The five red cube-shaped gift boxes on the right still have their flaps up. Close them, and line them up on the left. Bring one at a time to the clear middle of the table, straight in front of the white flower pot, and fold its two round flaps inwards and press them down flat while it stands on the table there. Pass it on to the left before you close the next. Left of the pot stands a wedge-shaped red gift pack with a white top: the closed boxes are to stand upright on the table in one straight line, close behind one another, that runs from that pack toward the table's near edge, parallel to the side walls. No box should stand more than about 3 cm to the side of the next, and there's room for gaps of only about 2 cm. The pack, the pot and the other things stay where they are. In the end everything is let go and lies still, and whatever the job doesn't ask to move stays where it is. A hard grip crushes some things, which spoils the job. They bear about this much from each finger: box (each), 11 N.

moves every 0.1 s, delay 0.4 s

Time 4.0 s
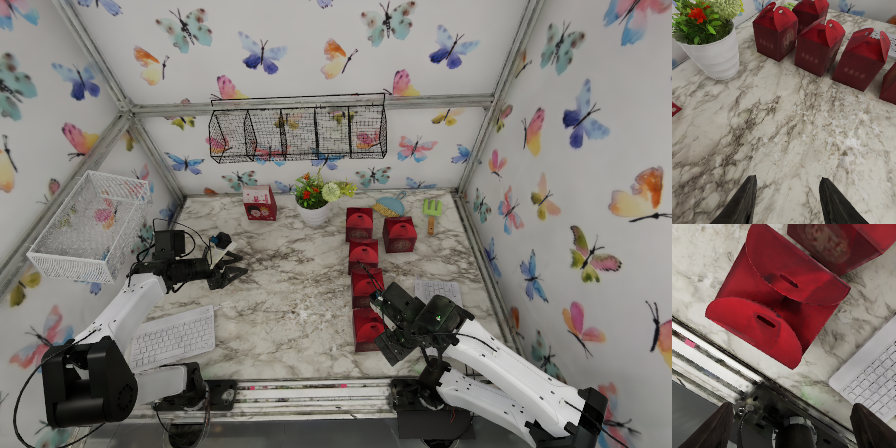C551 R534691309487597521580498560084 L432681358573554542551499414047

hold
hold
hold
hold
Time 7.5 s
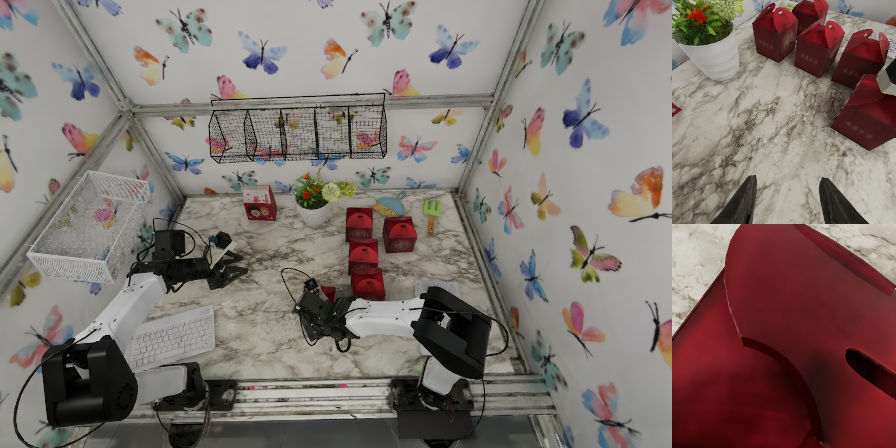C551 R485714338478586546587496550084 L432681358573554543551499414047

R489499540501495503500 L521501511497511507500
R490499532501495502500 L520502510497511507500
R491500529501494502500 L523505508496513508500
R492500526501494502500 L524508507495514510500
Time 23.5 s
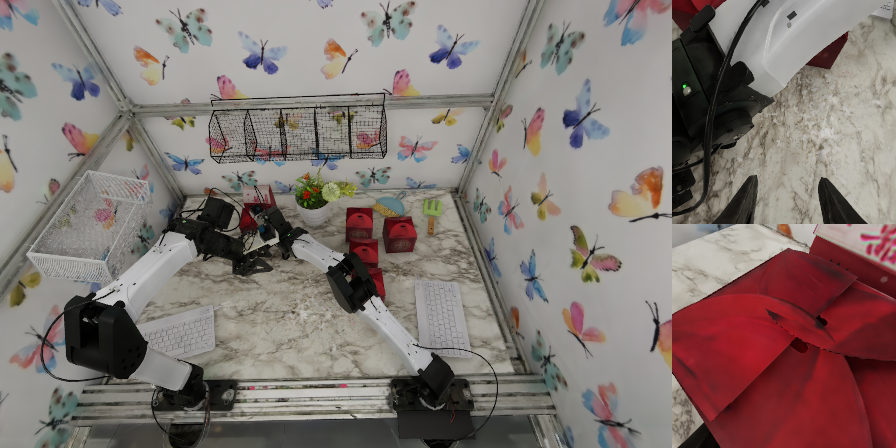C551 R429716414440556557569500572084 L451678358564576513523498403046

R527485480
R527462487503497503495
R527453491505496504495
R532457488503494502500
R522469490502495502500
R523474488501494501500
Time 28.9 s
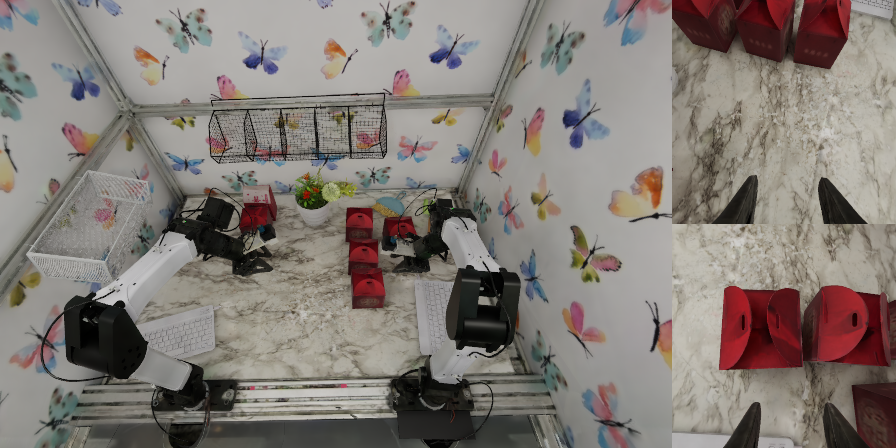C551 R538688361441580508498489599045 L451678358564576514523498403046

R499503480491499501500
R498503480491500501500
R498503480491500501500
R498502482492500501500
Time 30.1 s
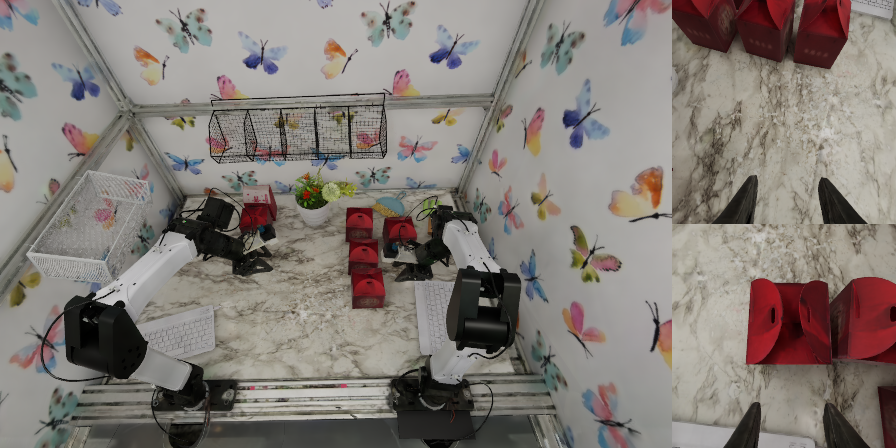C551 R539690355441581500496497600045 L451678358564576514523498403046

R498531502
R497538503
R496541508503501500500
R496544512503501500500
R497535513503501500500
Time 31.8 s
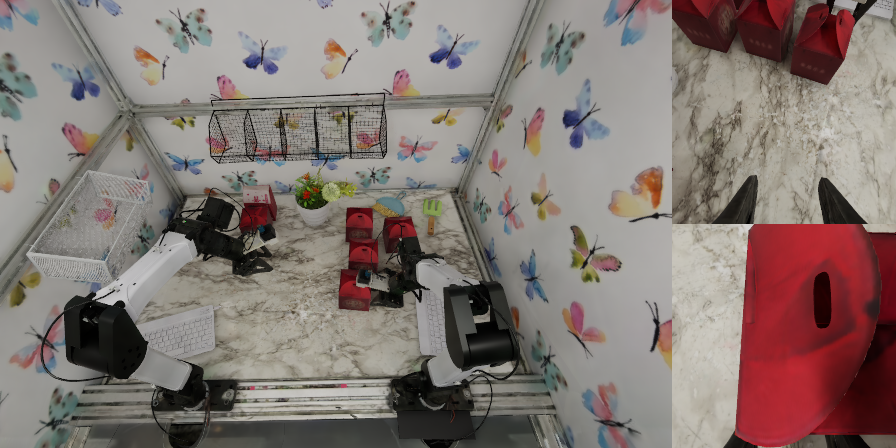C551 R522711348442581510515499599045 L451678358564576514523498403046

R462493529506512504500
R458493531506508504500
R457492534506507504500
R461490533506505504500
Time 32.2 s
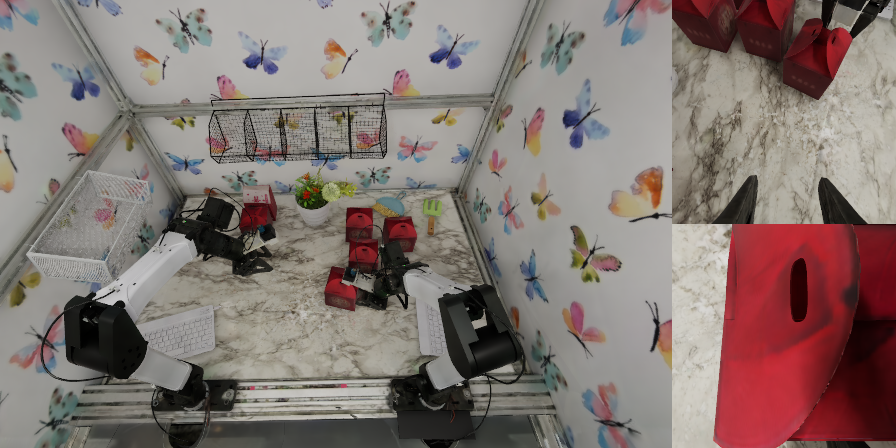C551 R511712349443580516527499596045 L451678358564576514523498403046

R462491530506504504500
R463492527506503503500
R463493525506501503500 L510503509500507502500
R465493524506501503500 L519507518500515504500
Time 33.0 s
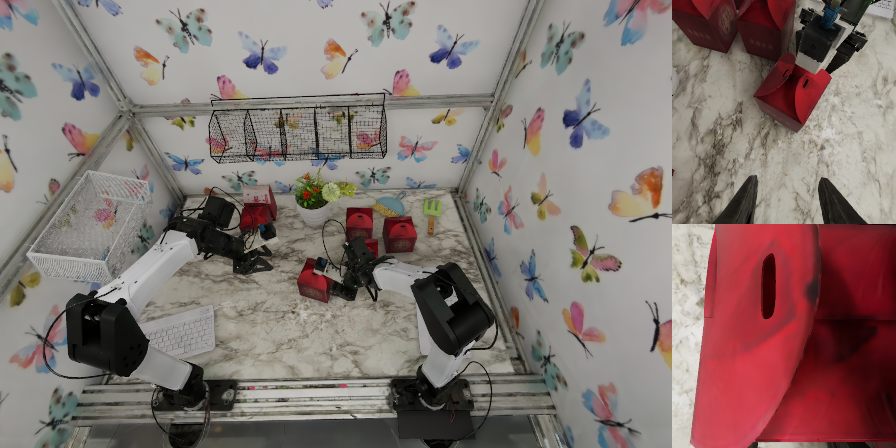C551 R491713358444580520531498595045 L454679364563577510517499401046

R492486479505519507518 L515508497498520507500
R482486480506524508509 L505507490497512505500
R479489485506526508511 L497505485496506504500
R482490493506527509507 L497502488497504502500
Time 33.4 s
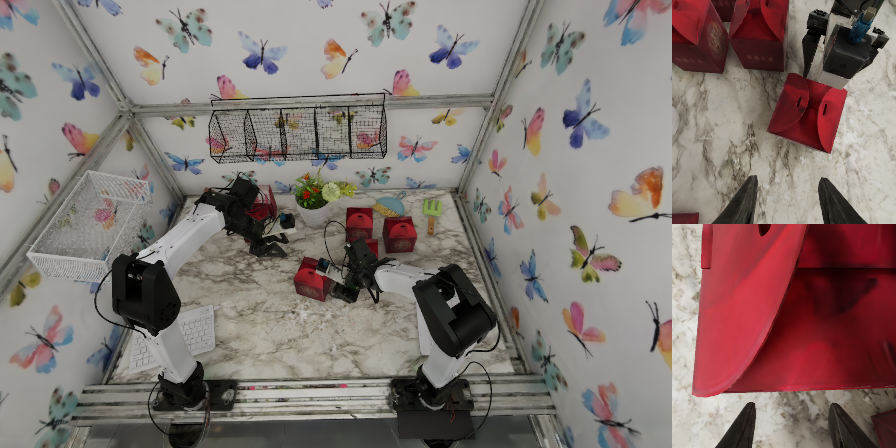C551 R497713351446581524538499592063 L464681373559580498492503400046

R484489500506525509500 L498501490497503502500
R487487508506520509500 L499501492498502502500
R487486508507517508506 L499501493
R487487507507515508506 L499500496
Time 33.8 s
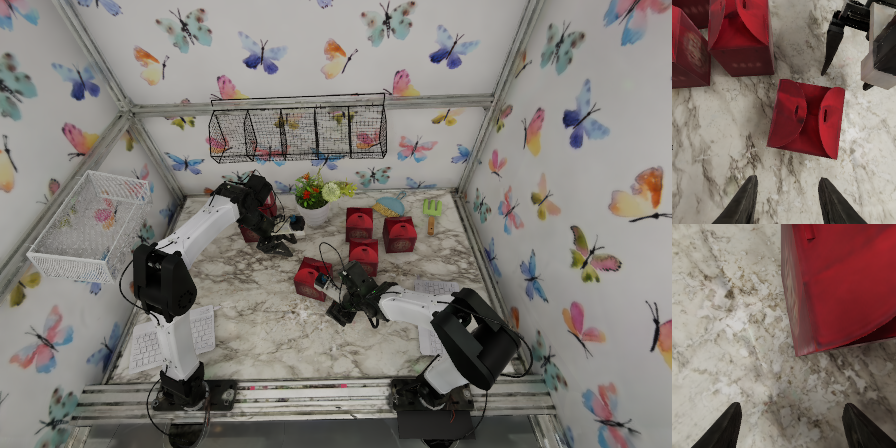C551 R493714340450580533553498585076 L465683371557582492485501401046

R486488503506513508500 L499499498
R487488503506512508500
R488487504506511508500
R487487503506510508500
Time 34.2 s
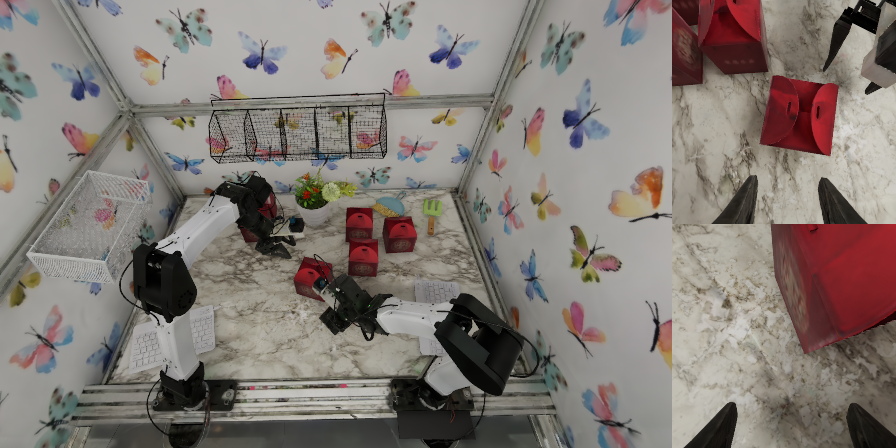C551 R491714338454579541564498577081 L464683370556583491484499401046

R487487503506510508500
R487487505506509508500
R489488507505507507500
R490488509505505507500
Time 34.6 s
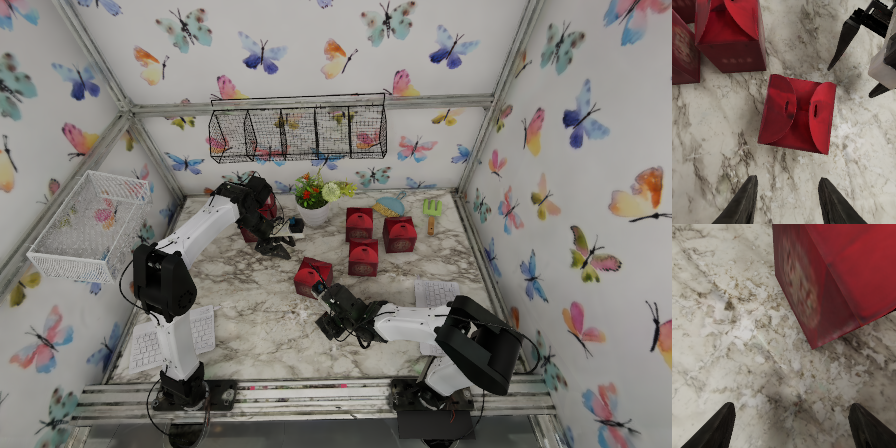C551 R490714336457578545570497571081 L464683369555583490484499401046

R490488508505504507500
R489488507505503506500
R489489507505502506500
R490489507504501506500
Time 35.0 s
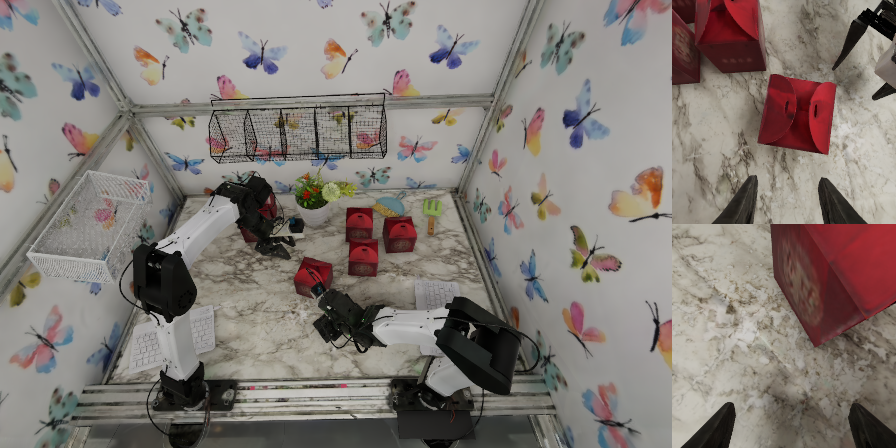C551 R490714335458577548573498568081 L464683369555583490484499401046

R492491506503501505500
R494494504502501503500
R497497502
R498499501
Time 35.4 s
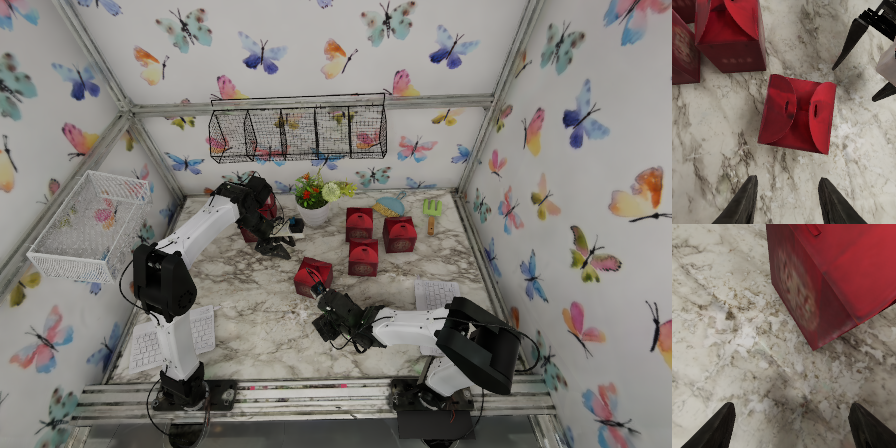C551 R488712336457575550574498567081 L464683369555583490484499401046

hold
hold
hold
hold
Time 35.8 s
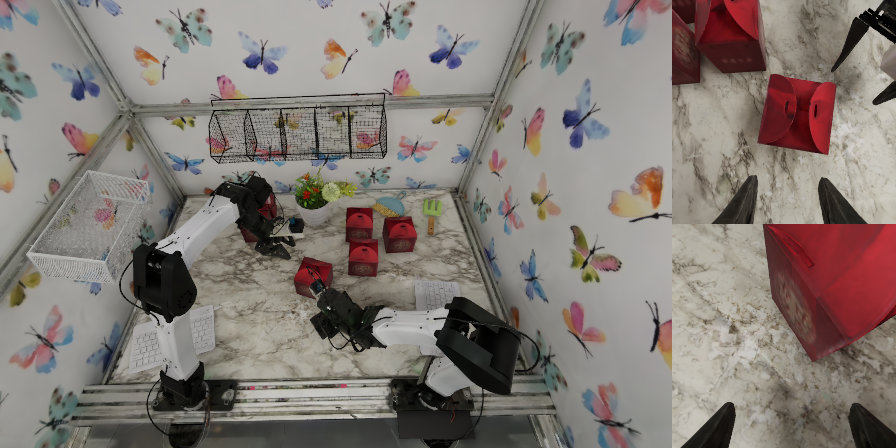C551 R488711337455573552575499566081 L464683369555583490484499401046

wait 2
L514505495
L527510489
L525510489
L528511490
L529510493
L524509496500497499500
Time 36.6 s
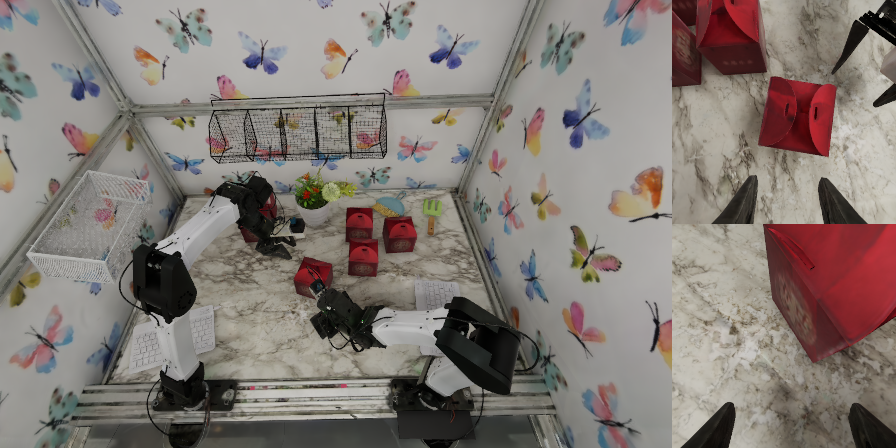C551 R487711337455573552575499566081 L469684366555583489482499402046

L518515498500497499492
L510521502500497499492
L505525503500497500500
L503519505
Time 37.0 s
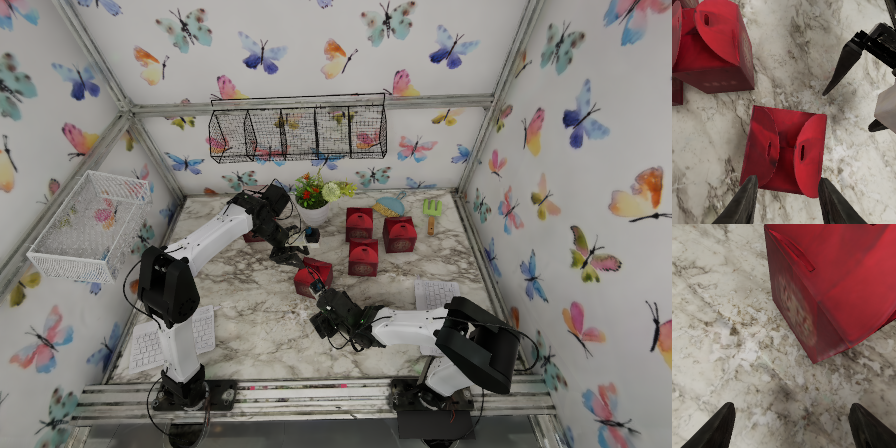C551 R487711337455573552575499566081 L478687362555583488481499402044

L503516506501498500491
L502515506501498500491
L501515505500499500495
L500516503500499500490
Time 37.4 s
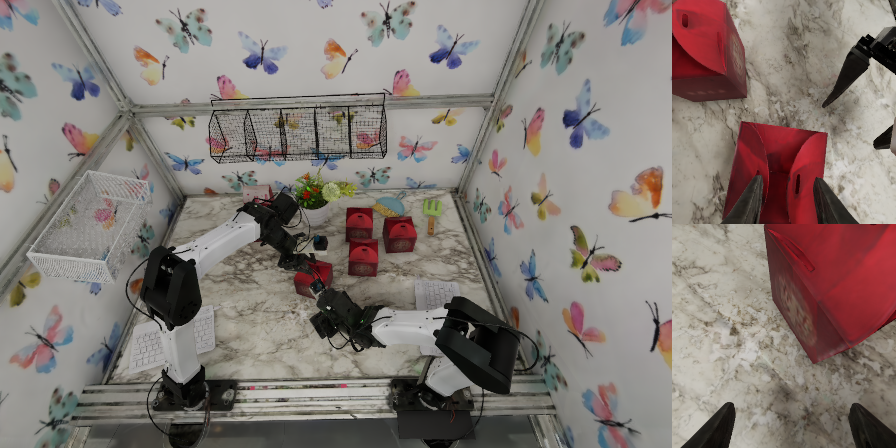C551 R487711337455573552575499566081 L479693361555583489483498402039

L500516503499499500490
L500518502499499501495
L500516503
L500515503
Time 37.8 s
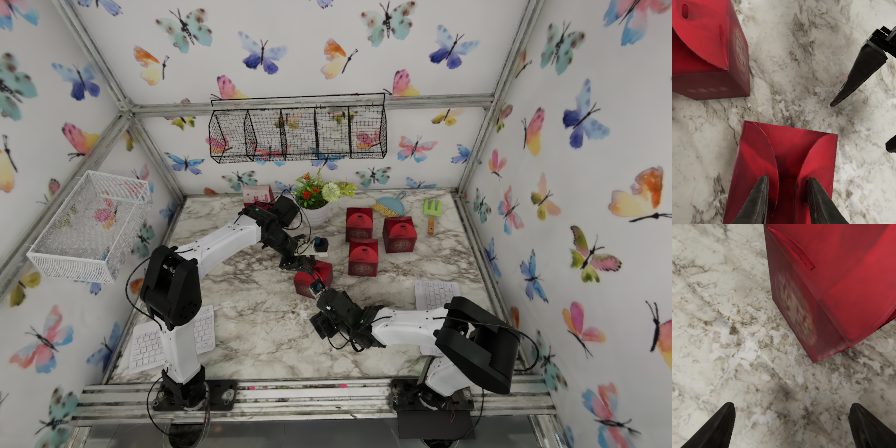C551 R487711337456573552575499566081 L480695362556582491483500401026

L500513502
L499512502
L499512501
L499512501
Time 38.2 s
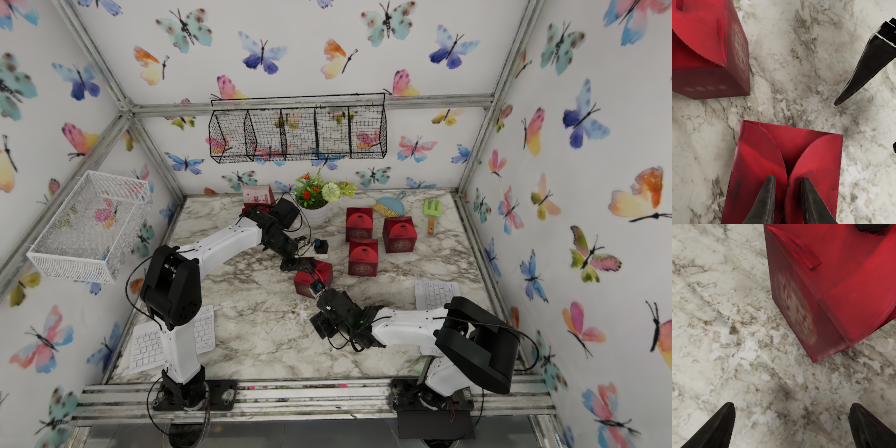C551 R487711337456573552575499566081 L480697362556582491484500401021

L499512501
L499511501
L499510500
L499509500
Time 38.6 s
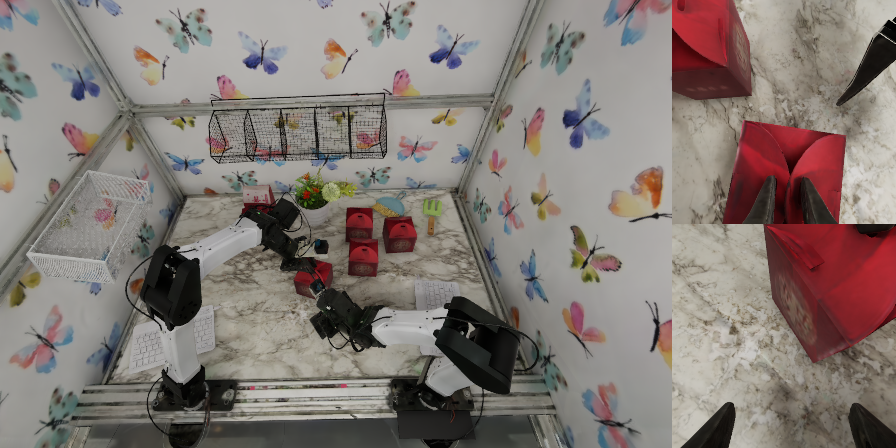C551 R487711337456573552575499566081 L480697363556582492484501401021

L499504500
hold
hold
hold
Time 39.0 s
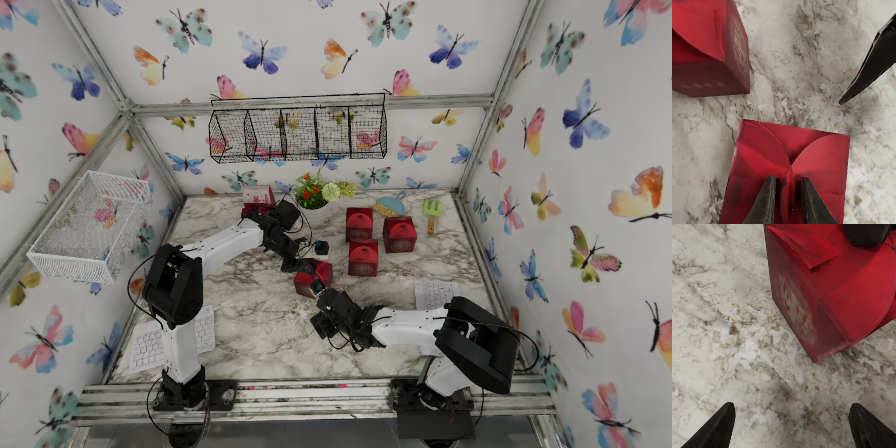C551 R487711337456573552575499566081 L480700363555583490484499401021

L496486496
L493472493500499499500
L492466492
L485458484501497497513
L479452481502494495513
L475454478502492494507
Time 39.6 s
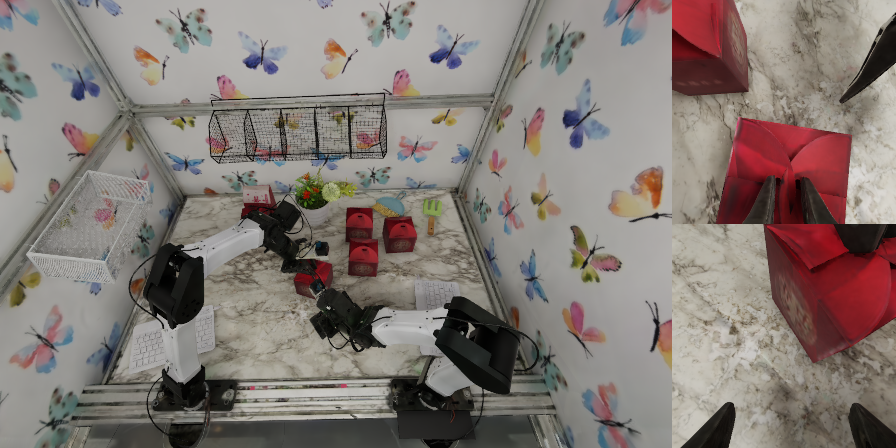C551 R487711337456573552575499566081 L479699362554583489484497401021

L472460475501490493507
L472465473499489492507
L475468474499489491500
R499501515500504500500 L476466475500488490506
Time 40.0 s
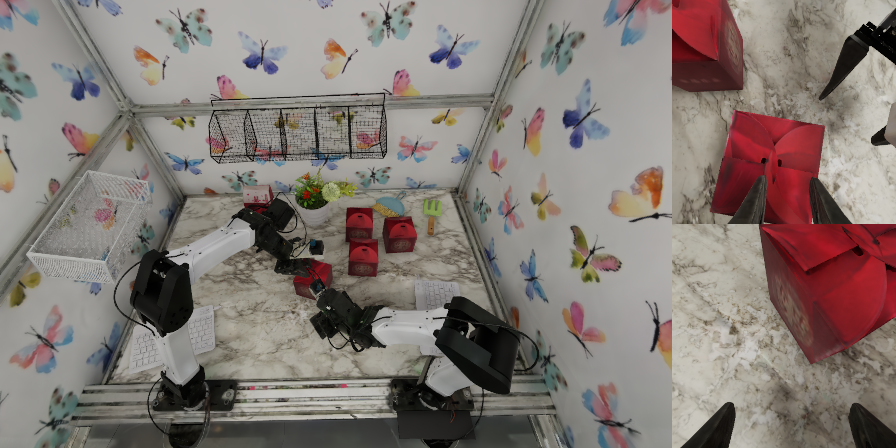C551 R487711337456573552575499566081 L473689356557582494490500401034

R498502530500508500500 L477465474501487489506
R497503536500510500500 L479468477501487489500
R499502539500509501500 L479467477502486488506
R498500537501508502500 L478467477502485488505
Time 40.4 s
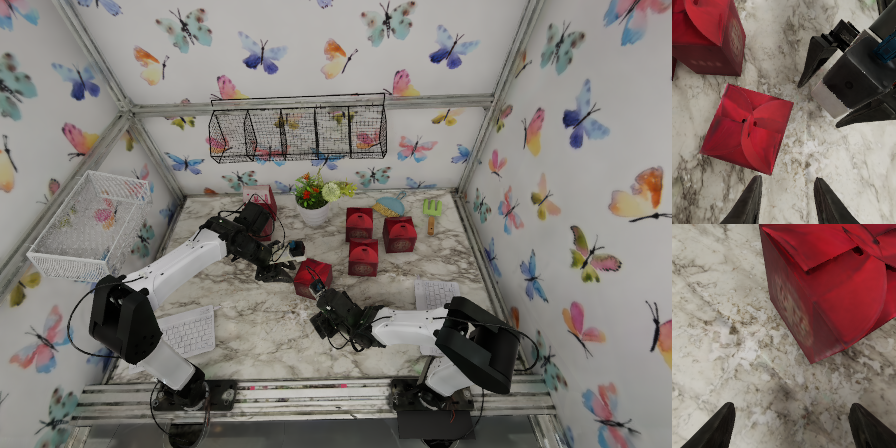C551 R487711337456573552575499566081 L464683349560580499501499400042

R498498531501506502500 L481472480502487489500
R494497527501503502500 L490478488502492492500
R491497525 L497487494500497494500
R485498527 L501494497499499496500
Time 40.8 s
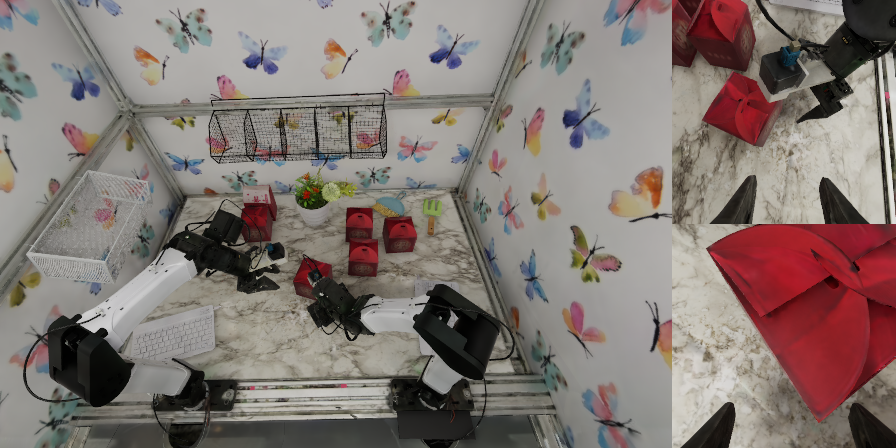C551 R486713348462575554581498559081 L456675342565575510516499401050

R481499528 L501495497499500497500
R474500527 L501495497500500497500
R470501526501499500500 L501494497500501497500
R476502520 L501495498
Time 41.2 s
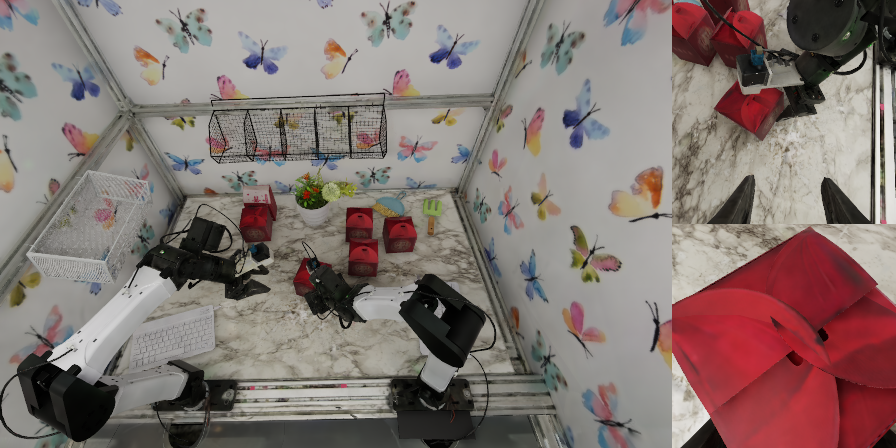C551 R482713356463574556583499556081 L453671339568572516523500403050

R475503517500498499500 L500495498
R473504516 L500496498
R472504515 L500497499
R469505514499497498500 L500497499
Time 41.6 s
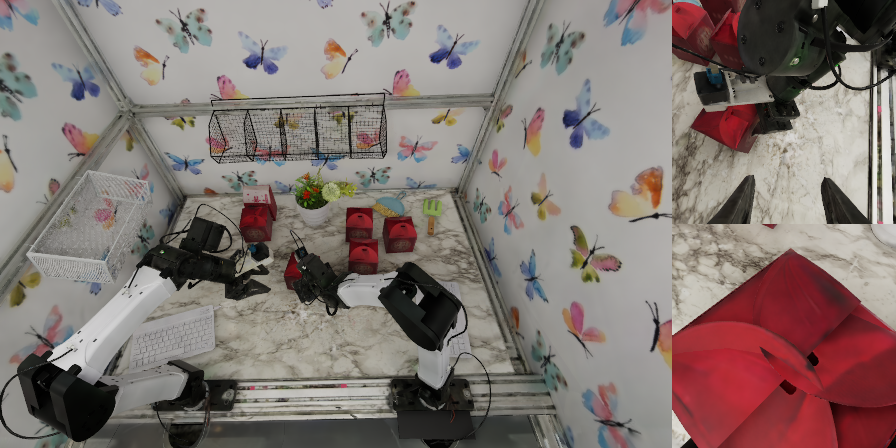C551 R472712365461572557582500557081 L454671339569571515523499403050

R469506514499496498500
R472505514499497498500
R471506514499495498500
R470507513499494497500
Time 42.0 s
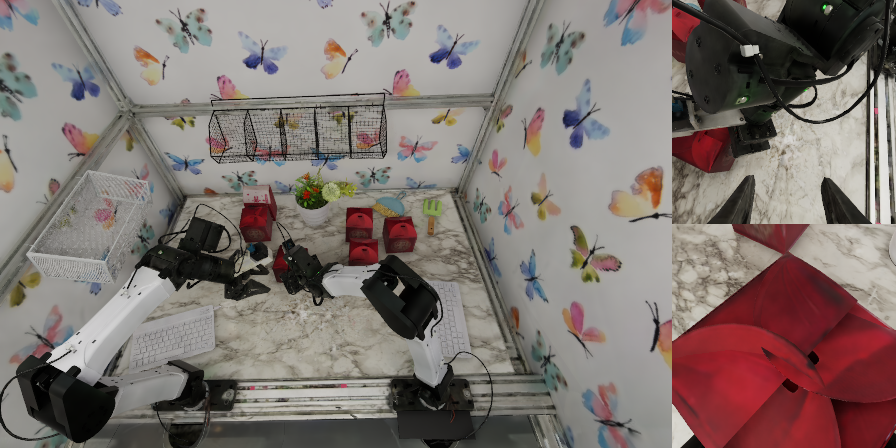C551 R462712371460572557581500558081 L454670339570570515523498403050

R472507513499494498500
R471508513499493498500
R472509513499492497500
R472509513499492497500
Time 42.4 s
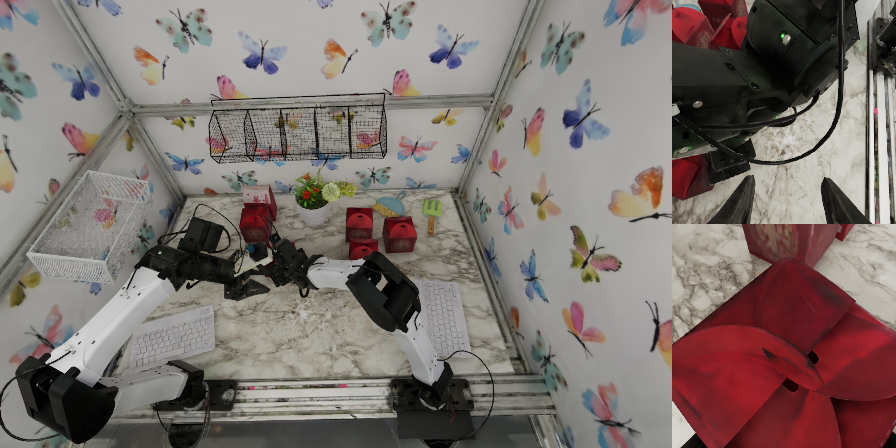C551 R451711378458571556580500560081 L454670338570570515523498403050

R477510511498493497500
R483510507498494497500
R487511505498495497500
R491511504498496497500
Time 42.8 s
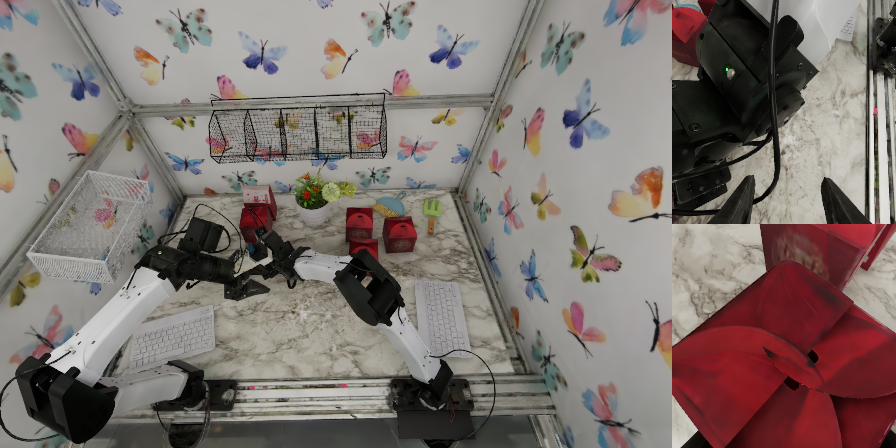C551 R440711384454570554576500565081 L454670338570570515523498403050

R495511502498496497500
R496510502498497497500
R496509502499497498500
R495509504499498498500
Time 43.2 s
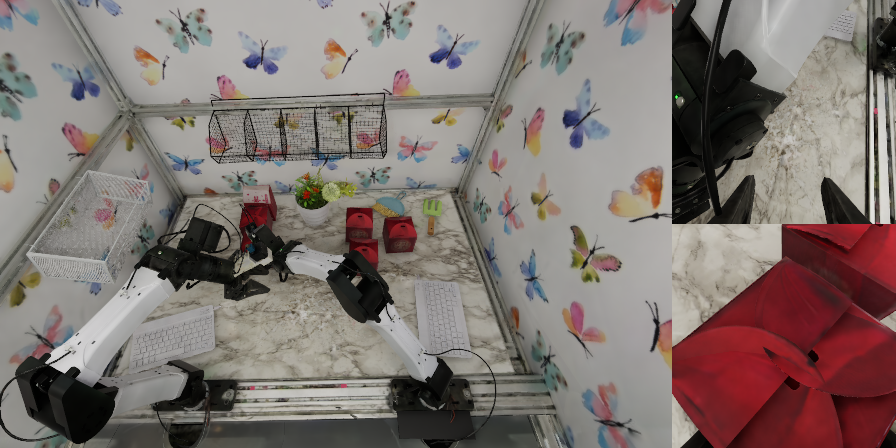C551 R433712387451570552573500569081 L454670338570570515523498403050

R495509504499498498500
R495509505499498498500
R497510503499498498500
R500510501
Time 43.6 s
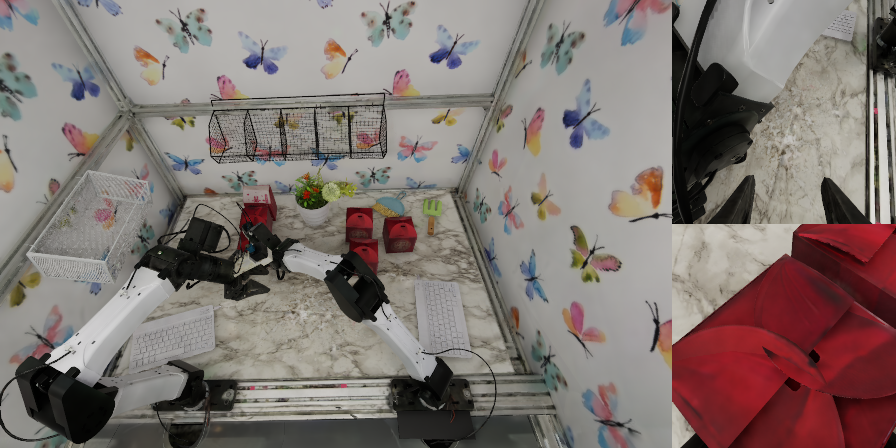C551 R431712389451571551572499570081 L454670338570570515522499403050

R502510500
R502509500
R502509500
R502508501
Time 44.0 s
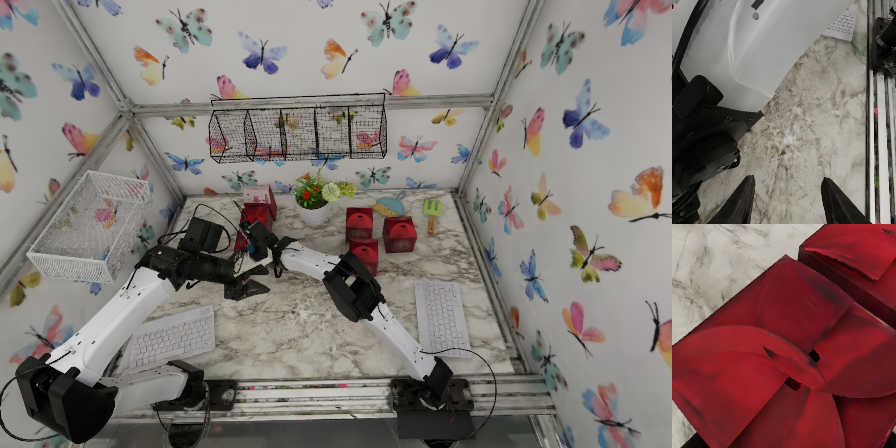C551 R430712389451571550571499571081 L454670338570570515522499403050

R502508501
R501506501
R501502500
hold
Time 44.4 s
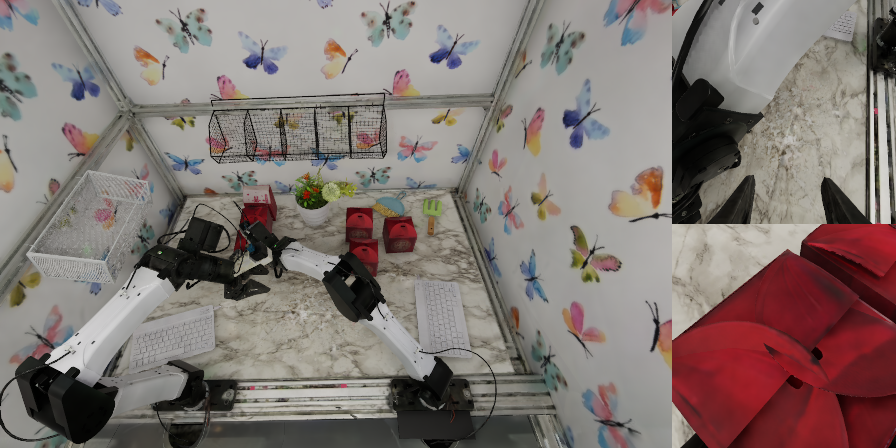C551 R430713389451571550570499571081 L454670338570570515522499403050

R500497501
R500497501
R500498500
R499497500
